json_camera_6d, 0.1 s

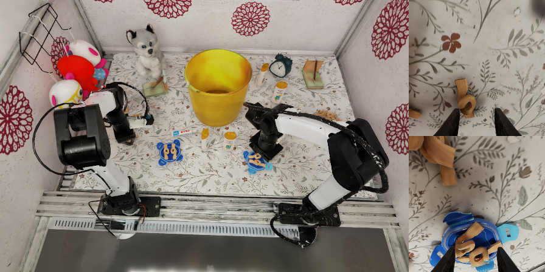R 214 72 913, 3 52 85, 66 63 -41, 43. L -296 10 960, 2 53 85, 37 78 -50, 38. Camera 873, -1 -49 -87
{"right": {"position": [0.214, 0.072, 0.913], "rotation": [0.754, -0.571, 0.325, 0.657, 0.633, -0.409], "gripper": 0.043}, "left": {"position": [-0.296, 0.010, 0.960], "rotation": [0.927, -0.324, 0.186, 0.374, 0.784, -0.496], "gripper": 0.038}}

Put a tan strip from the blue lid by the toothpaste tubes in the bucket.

{"right": {"position": [0.207, 0.071, 0.929], "rotation": [0.754, -0.574, 0.321, 0.657, 0.658, -0.367], "gripper": 0.043}, "left": {"position": [-0.298, 0.008, 0.978], "rotation": [0.927, -0.328, 0.181, 0.374, 0.809, -0.454], "gripper": 0.039}}
